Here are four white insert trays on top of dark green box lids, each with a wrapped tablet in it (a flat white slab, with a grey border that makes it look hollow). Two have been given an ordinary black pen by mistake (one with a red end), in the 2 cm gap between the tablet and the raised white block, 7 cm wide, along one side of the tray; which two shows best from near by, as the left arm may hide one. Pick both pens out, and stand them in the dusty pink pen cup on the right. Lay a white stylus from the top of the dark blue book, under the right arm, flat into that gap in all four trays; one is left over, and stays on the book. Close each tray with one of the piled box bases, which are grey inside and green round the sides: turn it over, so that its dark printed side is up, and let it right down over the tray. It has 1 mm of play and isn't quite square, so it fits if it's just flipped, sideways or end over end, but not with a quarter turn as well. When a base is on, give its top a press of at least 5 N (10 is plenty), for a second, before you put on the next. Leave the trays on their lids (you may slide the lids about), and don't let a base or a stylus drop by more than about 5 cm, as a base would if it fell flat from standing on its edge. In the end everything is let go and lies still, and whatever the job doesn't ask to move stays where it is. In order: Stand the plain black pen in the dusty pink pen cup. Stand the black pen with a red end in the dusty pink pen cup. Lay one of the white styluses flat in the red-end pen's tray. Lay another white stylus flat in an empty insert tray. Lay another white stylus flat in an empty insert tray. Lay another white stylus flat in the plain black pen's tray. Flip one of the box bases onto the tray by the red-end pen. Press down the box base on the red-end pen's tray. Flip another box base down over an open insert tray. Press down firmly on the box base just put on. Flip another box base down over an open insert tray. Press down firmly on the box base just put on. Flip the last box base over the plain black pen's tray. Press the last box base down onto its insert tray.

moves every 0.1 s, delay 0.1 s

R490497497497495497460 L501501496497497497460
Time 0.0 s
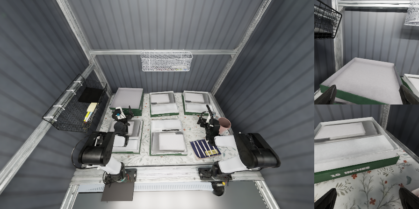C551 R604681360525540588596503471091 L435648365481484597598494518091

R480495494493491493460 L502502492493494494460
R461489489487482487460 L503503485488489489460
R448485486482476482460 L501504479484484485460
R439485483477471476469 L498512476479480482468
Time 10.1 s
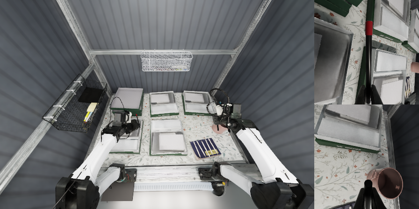C551 R609649345521573565597475496008 L469664337551570550577437508006

R566463510527529512493 L549455519546550482495
R556467509524525510493 L548453515547550482495
R541471506519519506493 L545452512547548482495
R531471503515515503493 L542449511546546482495
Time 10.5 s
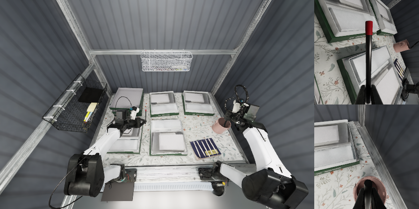C551 R631645349532563571592495462008 L482663343582544537557431456006

R520472499512510500493 L536445510544541482495
R514473496509507498493 L531446506541537484495
R511473495507505497493 L524453500534530486495
R510475494506505496493 L520459495527524488495
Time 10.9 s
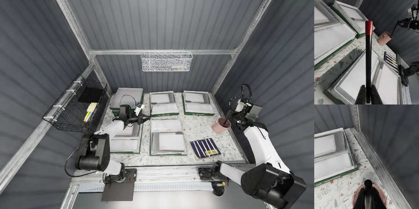C551 R633645351533561572591501458008 L488658349593528523535441427006

R510475494506505496493 L515465492520518490495
R510475493505505495493 L511469492515513492495
R509476494505504495493 L509470494513511493495
R506477496505503496493 L509471495511509494495
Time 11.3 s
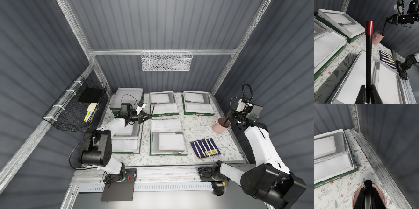C551 R634643350534560573590502456008 L490656348596522515524449418006

R504483497503502497493 L508472496510509494495
R503493498 L508474496509508494495
R501501498 L506477496507507495495
R500505498 L504485495504505496495
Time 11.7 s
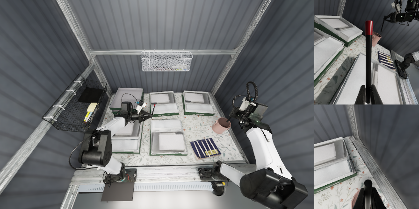C551 R635637350537555575589501455008 L492652348598519512520453414006

R500505499 L502490496503503498495
R499504499 L501494497
R499504499 L500496499
R499503500 L500496500
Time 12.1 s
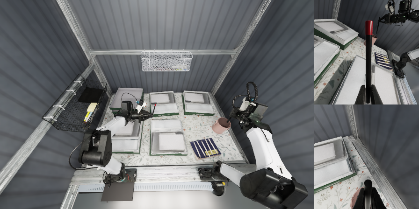C551 R635638350538556574589501454008 L492650347598516509515455412006

R500503500 L500497500
R500502500 L500497500
R500502501
R500502501
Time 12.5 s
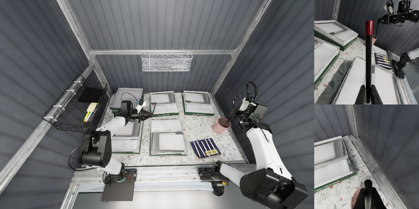C551 R635638349538556574589501454008 L492648347598515509515456411006

R500502501
R499502501 L500502501
R500502501
hold
L499502501
L499502501
hold
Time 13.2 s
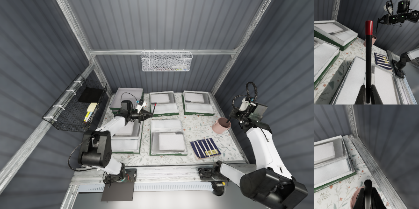C551 R635638350538556574589500454008 L493648347598515509515456411006

hold
R500511500
R501522501500501500493
R502538501
R502546501
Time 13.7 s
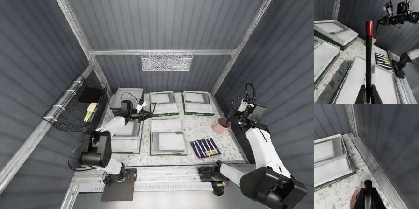C551 R635643349537557573589500454008 L492649347598516509515456412006

R503549503
R504548504504501498493
R504539506505501497493
R504531507506501497493
